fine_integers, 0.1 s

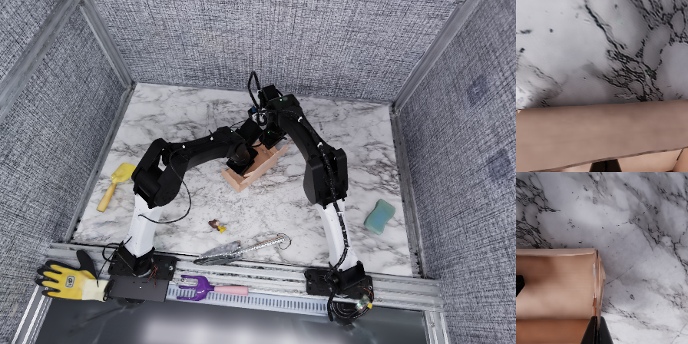R 449 -53 79, 14 13 -98, 73 -68 2, 1. L 381 21 15, 20 -16 -97, 77 -58 26, 0. Camera -106 -50 915, 46 3 -89, 9 -100 2
44933,-5270,7871,-28119,-12338,-2766,142,38127,2061,1509,25933,12938,1588,0

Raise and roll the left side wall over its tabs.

44757,-5357,7559,-27943,-12219,-2522,0,36556,3044,-840,26678,13314,1049,0
